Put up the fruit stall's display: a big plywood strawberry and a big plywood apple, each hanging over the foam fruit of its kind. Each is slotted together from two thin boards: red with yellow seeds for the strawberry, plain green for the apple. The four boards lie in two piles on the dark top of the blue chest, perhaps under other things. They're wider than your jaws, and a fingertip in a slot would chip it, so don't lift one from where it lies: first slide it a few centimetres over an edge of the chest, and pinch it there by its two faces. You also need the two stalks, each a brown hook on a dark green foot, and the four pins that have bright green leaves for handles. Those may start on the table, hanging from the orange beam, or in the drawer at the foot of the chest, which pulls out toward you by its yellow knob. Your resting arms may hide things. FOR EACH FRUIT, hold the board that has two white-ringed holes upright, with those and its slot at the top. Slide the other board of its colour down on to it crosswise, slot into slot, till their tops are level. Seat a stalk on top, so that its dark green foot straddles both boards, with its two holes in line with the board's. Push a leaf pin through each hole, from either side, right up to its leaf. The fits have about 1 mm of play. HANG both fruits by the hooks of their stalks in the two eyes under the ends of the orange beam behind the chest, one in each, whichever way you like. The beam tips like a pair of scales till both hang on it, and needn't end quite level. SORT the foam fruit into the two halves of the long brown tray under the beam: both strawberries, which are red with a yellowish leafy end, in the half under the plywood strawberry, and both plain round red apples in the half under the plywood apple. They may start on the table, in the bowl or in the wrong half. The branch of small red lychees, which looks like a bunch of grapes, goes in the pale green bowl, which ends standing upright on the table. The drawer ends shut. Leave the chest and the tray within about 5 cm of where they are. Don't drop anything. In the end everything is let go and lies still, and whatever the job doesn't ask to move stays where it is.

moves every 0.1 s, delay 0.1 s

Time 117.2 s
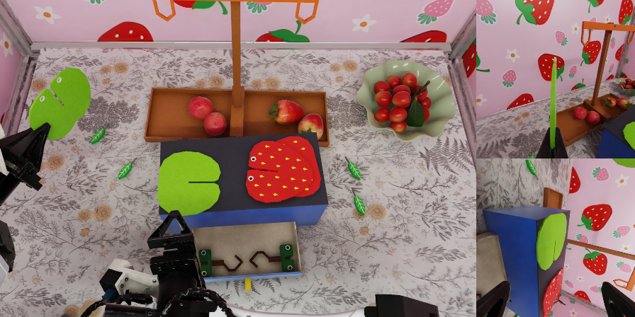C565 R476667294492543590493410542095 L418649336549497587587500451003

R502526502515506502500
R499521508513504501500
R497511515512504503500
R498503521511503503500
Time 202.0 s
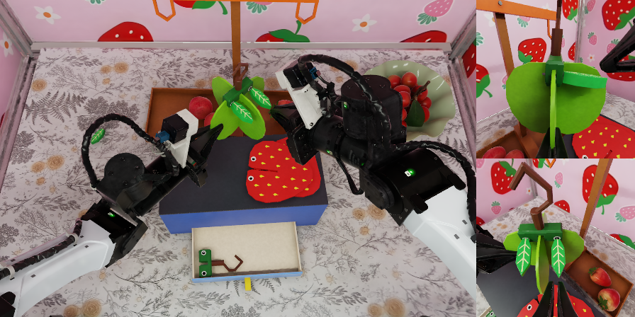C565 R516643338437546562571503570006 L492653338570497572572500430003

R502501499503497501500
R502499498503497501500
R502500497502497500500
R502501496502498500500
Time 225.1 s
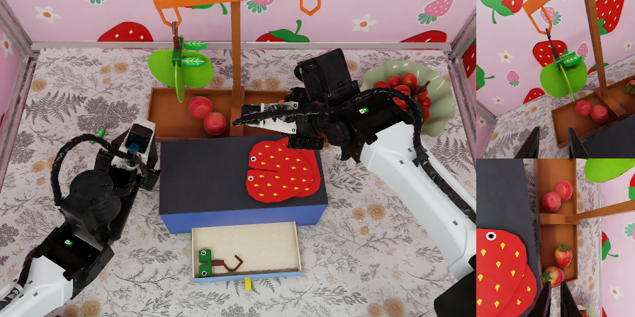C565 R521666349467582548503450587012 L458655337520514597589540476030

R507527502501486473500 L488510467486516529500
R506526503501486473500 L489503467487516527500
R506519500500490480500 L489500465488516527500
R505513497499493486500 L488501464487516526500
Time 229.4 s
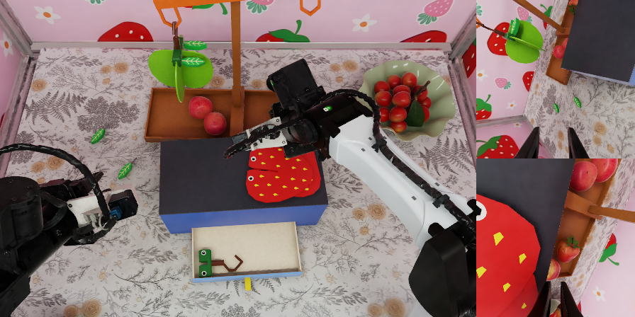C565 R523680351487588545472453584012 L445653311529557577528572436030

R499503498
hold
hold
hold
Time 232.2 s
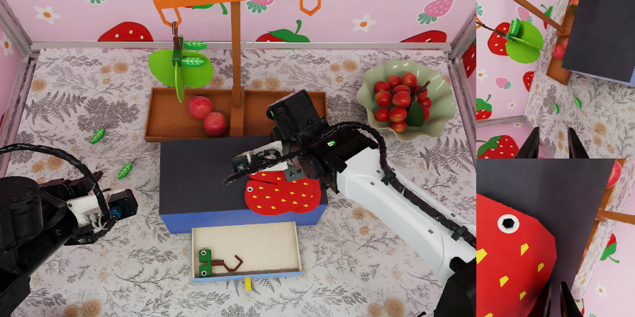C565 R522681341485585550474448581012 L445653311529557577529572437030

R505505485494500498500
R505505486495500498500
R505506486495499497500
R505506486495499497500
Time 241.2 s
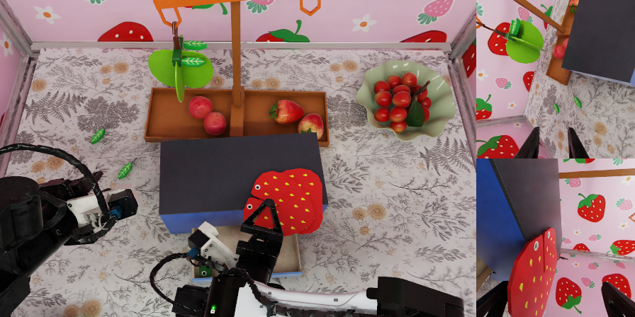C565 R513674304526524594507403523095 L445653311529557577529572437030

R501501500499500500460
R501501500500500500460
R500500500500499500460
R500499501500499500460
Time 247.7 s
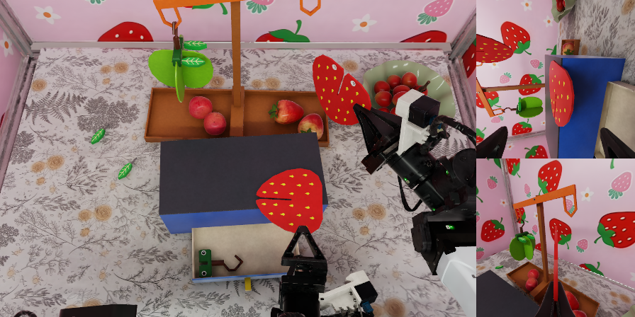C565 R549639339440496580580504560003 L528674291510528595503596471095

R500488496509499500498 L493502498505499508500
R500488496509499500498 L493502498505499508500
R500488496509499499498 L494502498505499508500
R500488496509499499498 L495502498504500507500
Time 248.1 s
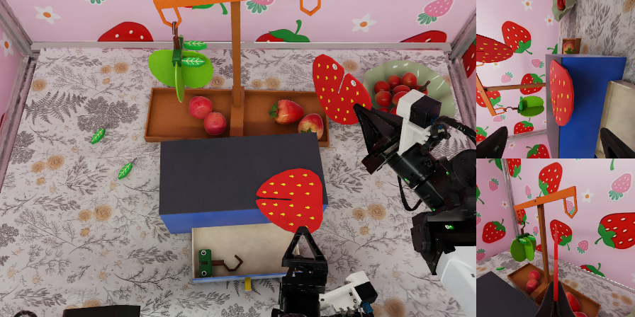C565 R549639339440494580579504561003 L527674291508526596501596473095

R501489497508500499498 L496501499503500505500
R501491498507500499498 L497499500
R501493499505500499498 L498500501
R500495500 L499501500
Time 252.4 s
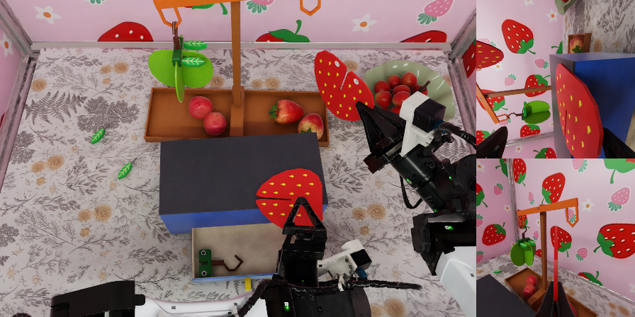C565 R549636339439489579579499561003 L527674304507524597498597476095

hold
L501502500
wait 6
L500502500
L500503500
L500502500
hold
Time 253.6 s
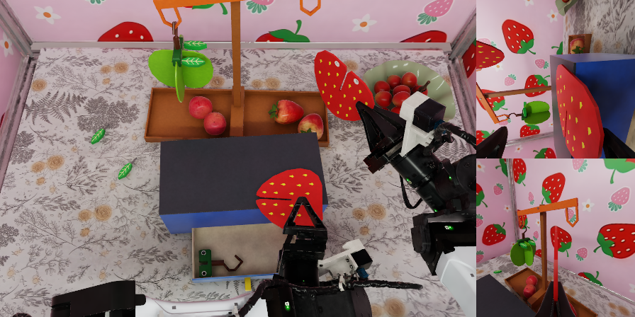C565 R549636339439489579579499561003 L528674304507524597498597476095

hold
hold
hold
L499500500500500500460
L499500500500500500460
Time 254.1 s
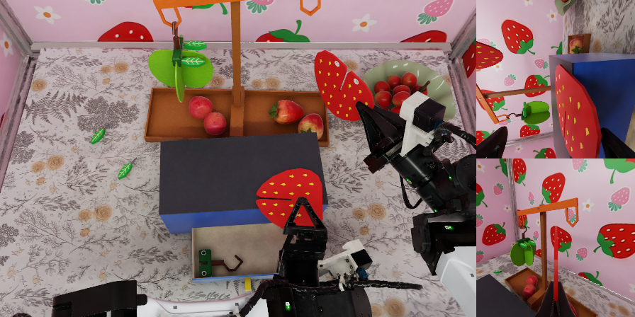C565 R549636339439489579579499561003 L528675304507524597497597476078

L499500500500500500460
L499500500500500500460
L499500500500500500460
L499500500500500500472
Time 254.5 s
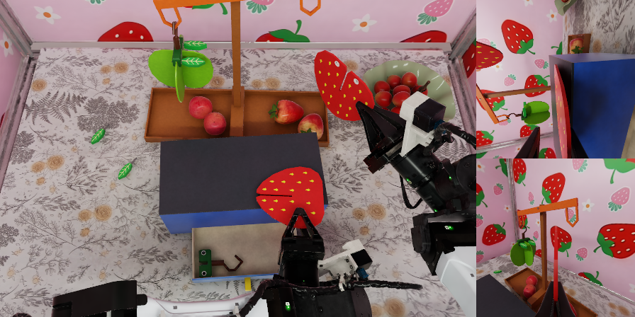C565 R549636339439489579579499561003 L528675304507524597497597476012

L500500500500500500489
hold
hold
hold
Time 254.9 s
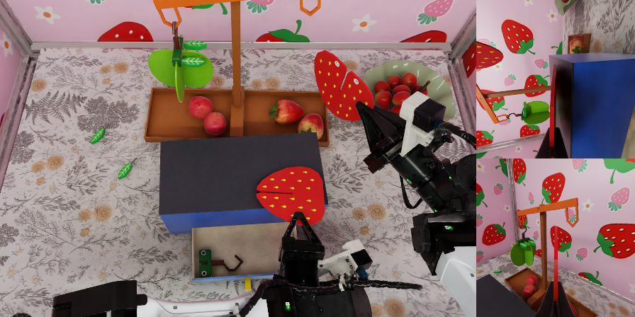C565 R549636339439489579579499561003 L528675304507524597497597476003

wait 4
L499486500
L498472501499501499498
L493461506498502493498
L488453510496504486498
L482451515495505480498
L480456516494507477498
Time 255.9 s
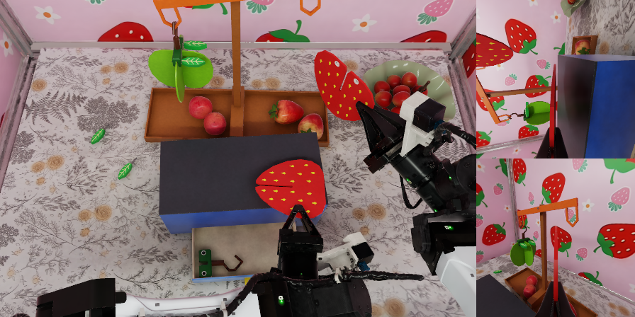C565 R549636339439489579579499561003 L526667306509526596504596474003

L483465515493508476498
L487470514493510476498
L490470513493511475498
L490468513493511473498
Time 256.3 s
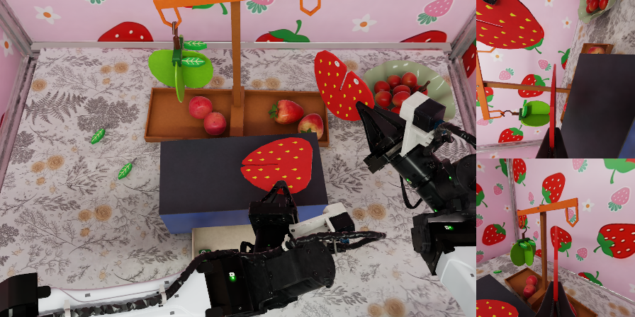C565 R549636339439489579579499561003 L518656313518529594524591467003

L490465513493511472498
L490464512494511471498
L491464511494511470498
L491465510494512470498
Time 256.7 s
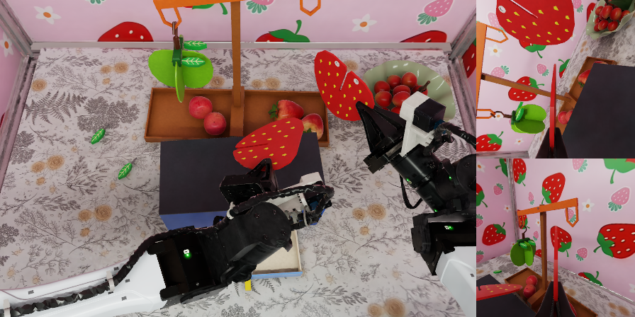C565 R549636339439489579579499561003 L511647320531530590545579458003

L492465509494512470498
L492463509494512470498
L492462508494513470498
L493461507495513470498
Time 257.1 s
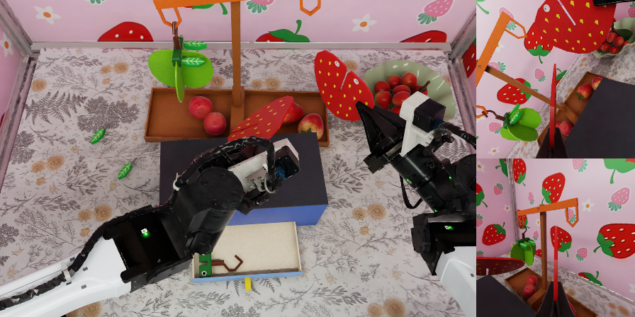C565 R549636339439489579579499561003 L505640326542527586561562451003

L493459507496513469498
L493457505496514469498
R487508500500498501498 L495458504497513471498
R474516501500496501498 L496458501498513473498
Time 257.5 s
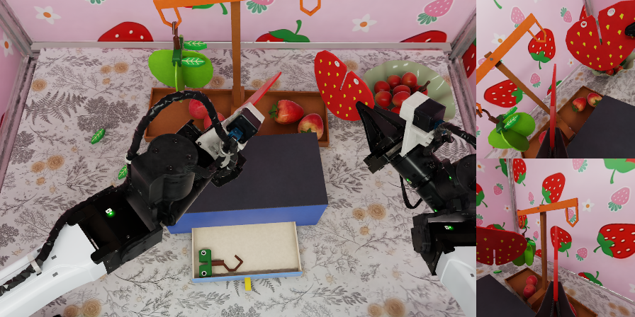C565 R549636339439489579579499561003 L499633332552523582571541443003

R465522501500495500498 L499457499500512475498
R463527500500495500498 L498454499501512475498
R465527500500496500498 L496450500503511475498
R466525499502497500498 L495447500504510475498
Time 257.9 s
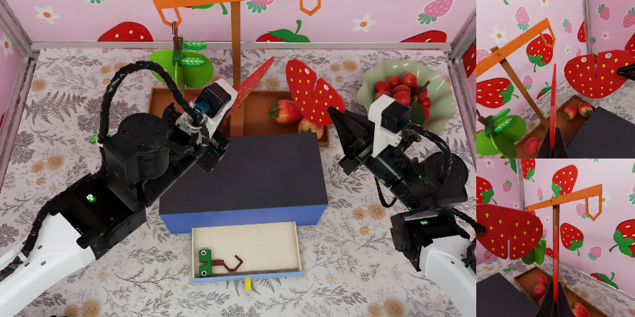C565 R536644340433491574574501567003 L496631336559519578575523438003

R465521499502497500499 L495444499504510475498
R464517498503498501499 L495442498505510475498
R465513498503498501498 L494444498505510476498
R478506499504500501498 L498452495506509482498
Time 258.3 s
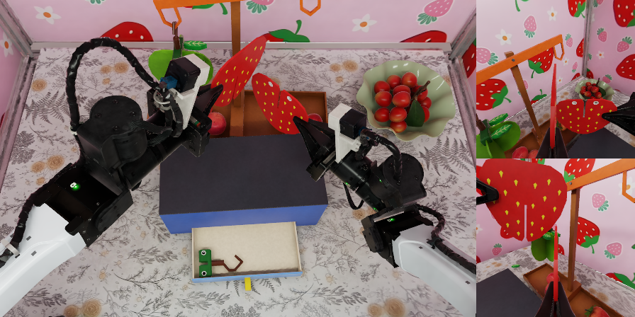C565 R522652340429493570570502572003 L492624340564511576576505435003

R483498500504501501498 L502459492507508487498
R484491500505502502499 L505465490508507491498
R480490499505501501499 L504468490509506494498
R486492500504501501498 L503470491509505495498
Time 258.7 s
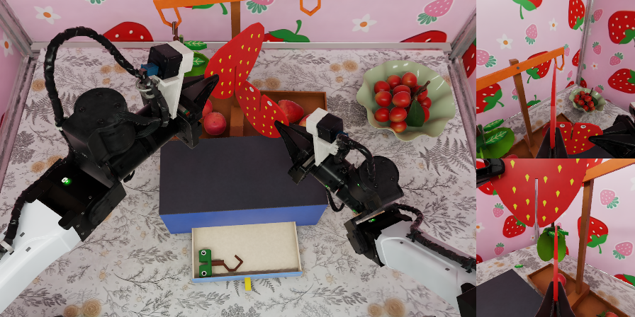C565 R517653340429492569570501572003 L492622340567508574575499433003

R490494501503501501499 L503470492509505495498
R491494501503501501498 L502473493509504496498
R489494499 L500480494507502497498
R489494499 L499488496504501499498
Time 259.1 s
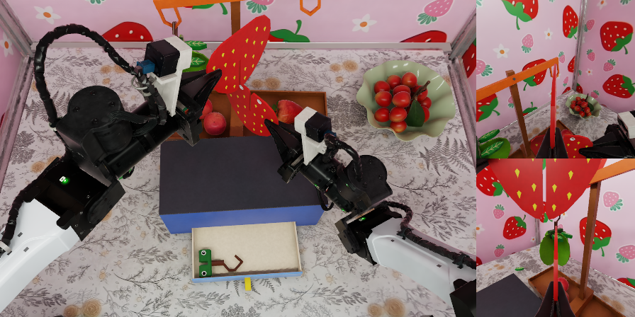C565 R512652340429491570570501571003 L493616339570500572572500430003

R490494499 L498494498
R490495500
R490496499 L499502501
R493497499 L499503501
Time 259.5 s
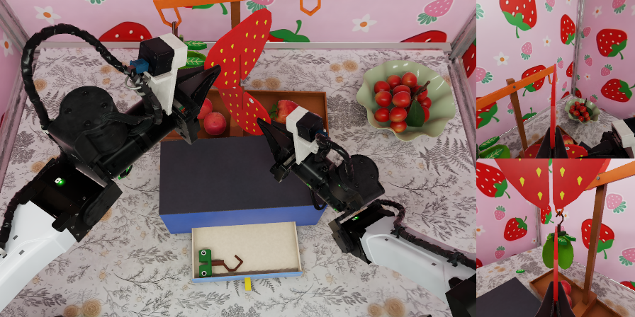C565 R510651340429490570570500571003 L493613338570498571571500430003

R496498499 L499503501
R498498499 L499503501
R498498499 L500503500
R498498499 L500503500
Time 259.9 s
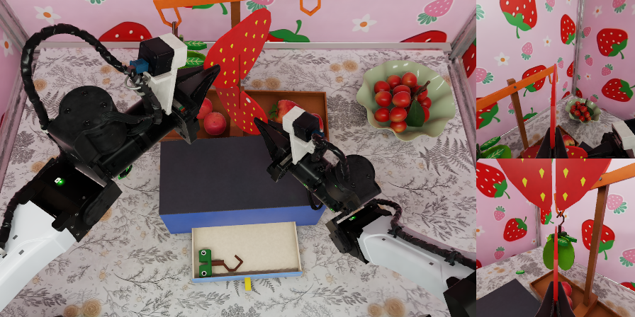C565 R509651340429490570570500571003 L493613338570498571571501430003

R498498499 L500503500
R499498499 L500503500
R500498499 L500503500
L500503500
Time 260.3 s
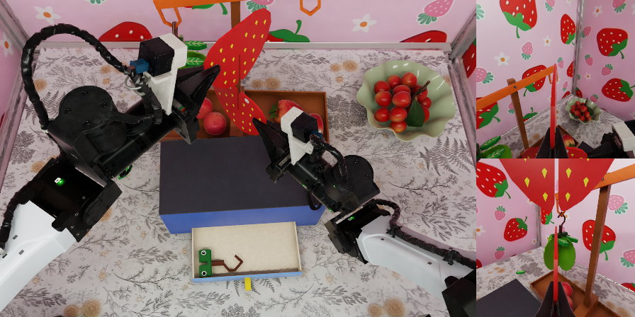C565 R508650340429489570570499571003 L493613338570498571571501430003

L500502500
hold
hold
hold
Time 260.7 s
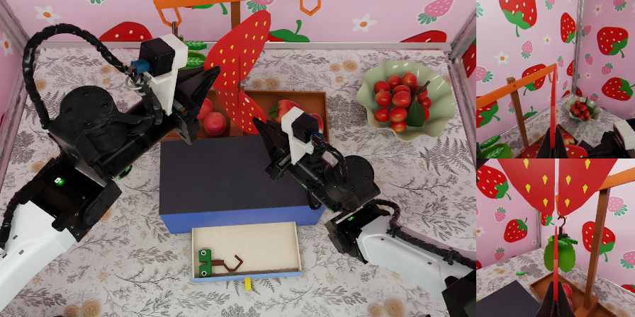C565 R508650340429489570570499571003 L493614338570499571571501430003

hold
L500507500
L500514500501500500498
L500521500
L501526501
L501525502
L501521501
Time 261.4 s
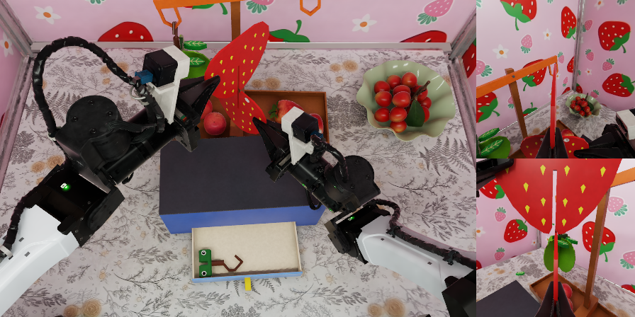C565 R508650340429489570570499571003 L493621338570501572572501430003

L501513501503500499498
L501514500
L501512501
L501515501
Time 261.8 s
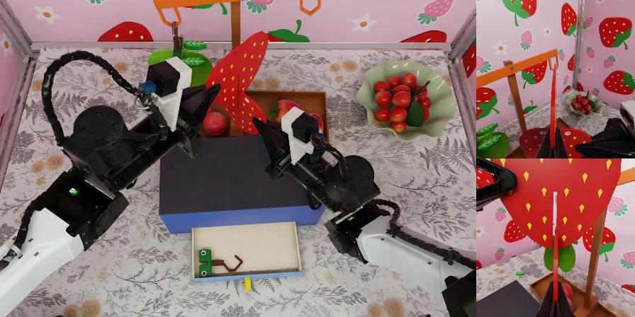C565 R508650340429489570570499571003 L493625338570500572572501430003

L501512501
L501510501
L501511501
L502514501
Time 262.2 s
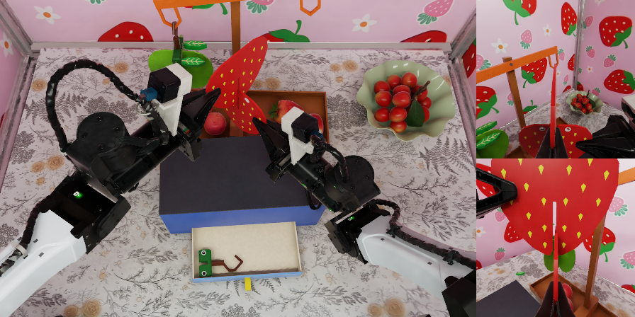C565 R508650340429489570570499571003 L493627338570499572572502430003

L502516501
L502514502
L501512502
L501510502
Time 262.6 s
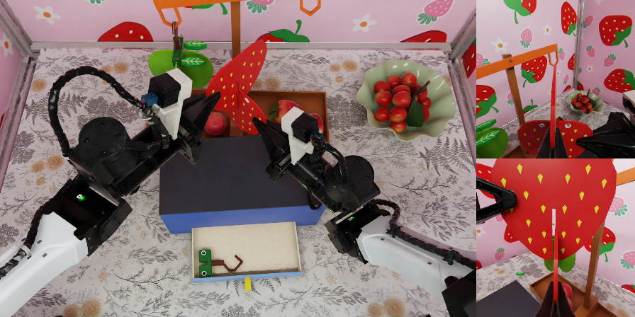C565 R508650340429489570570499571003 L492629338570498572572502430003

L502510502
L502510502
L502510502
L502510503
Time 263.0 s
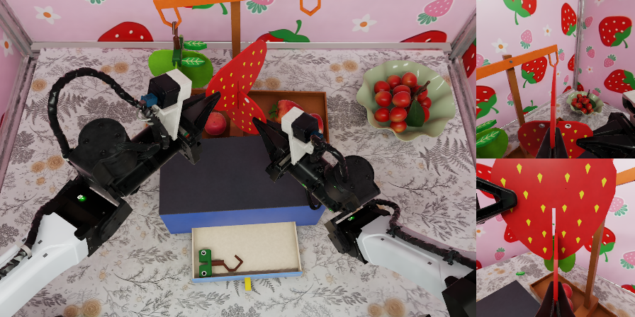C565 R508650340429489570570499571003 L492629337570498572572502430003

L502510503
L502508503
L501506502
L501503500
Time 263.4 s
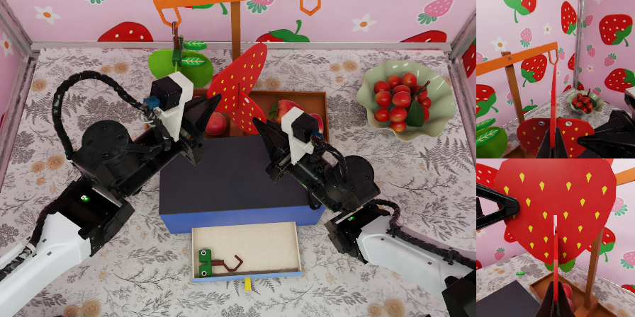C565 R508650340429489570570499571003 L493631338570498572572502430003

hold
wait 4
L500504500499500500509
L500507501
L500508501498500501500
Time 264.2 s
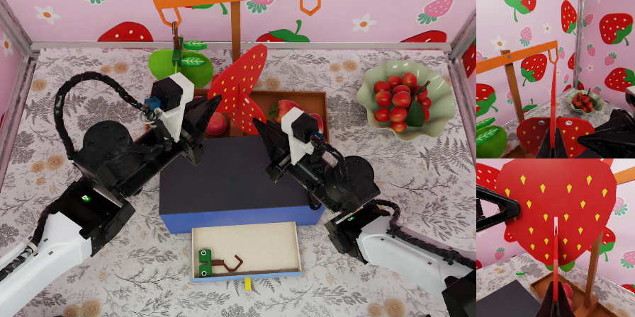C565 R508650340429489570570499571003 L493632338570498572572502430003

L501508501
L501508501498500501500
L501509501
L500510501497500501500
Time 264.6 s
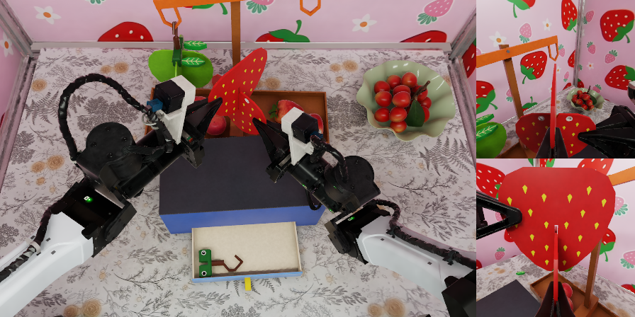C565 R508650340429489570570499571003 L493634338570500572572502430003

L500509501497500501500
L500507501
L501510501497500501500
L501513501497500501500
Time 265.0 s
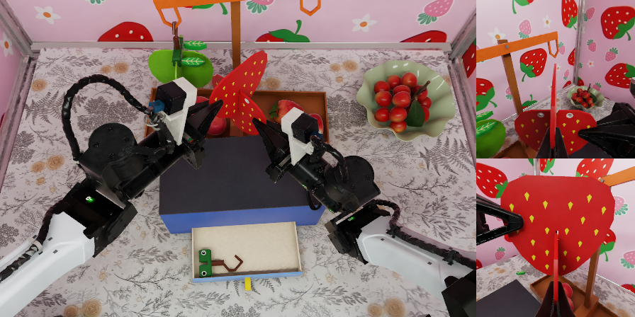C565 R508650339429489570570499571003 L493635338570501572572501430003

L501514501497500501500
L500512500
L500510500
L500508500
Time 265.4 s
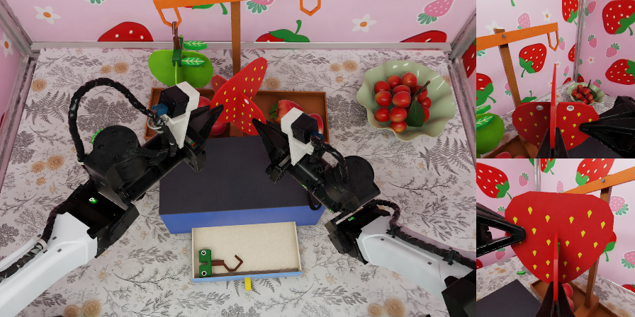C565 R508650339429489569570499572003 L493639338570503572572501430003

L500510500
L500511501
L500511501
L500512501
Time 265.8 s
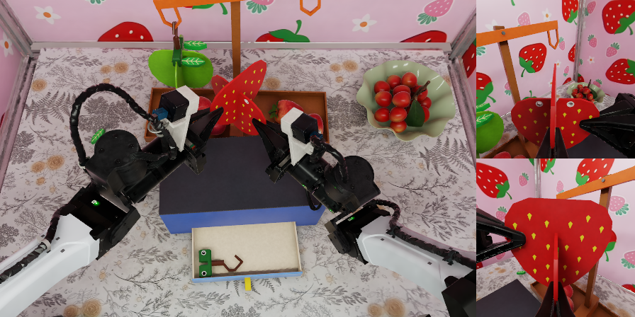C565 R508650339429489569570499572003 L493641338570502572572501430003

L500512500
L500512500
L500513500
L500513500
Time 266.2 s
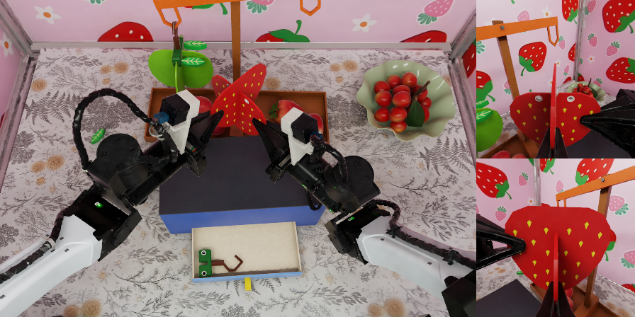C565 R508650339429489569570499571003 L493643338570502572572501430003

L500513500
L500513501
L500513501
L500512500
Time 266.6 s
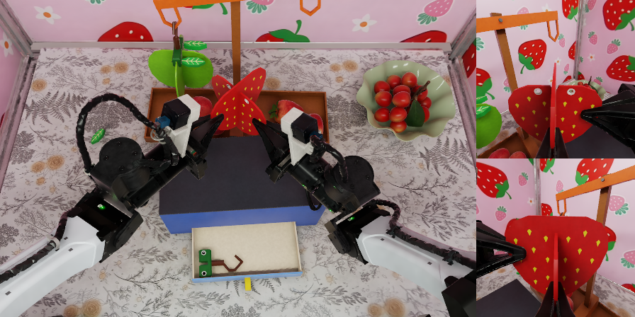C565 R508650340429489570570499571003 L493646338570502572572501430003

L500511500499500499500
L500511500
L500511500
L500507500
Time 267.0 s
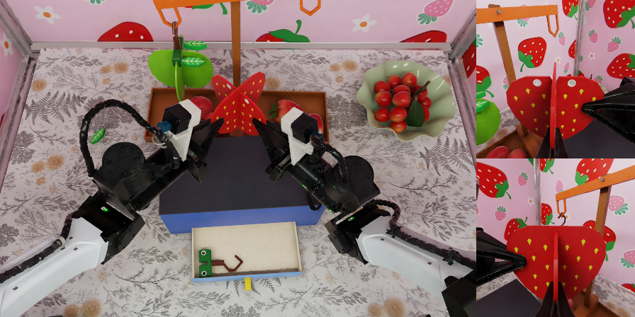C565 R508650340429489570570499571003 L493649338570502572572501430003

L500502500
hold
hold
L500501500500500499523
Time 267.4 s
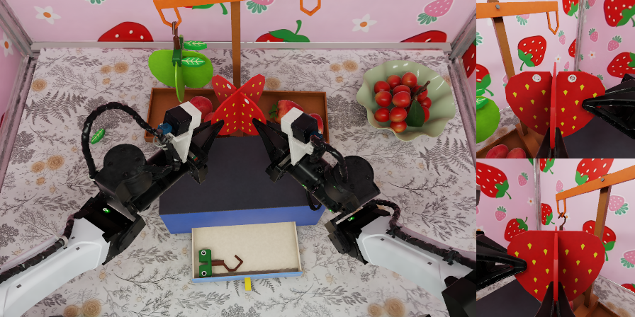C565 R508650339429489570570499571003 L493650338570502572572501430003

L500500500500500500523
L500501500500500500513
hold
L490501490
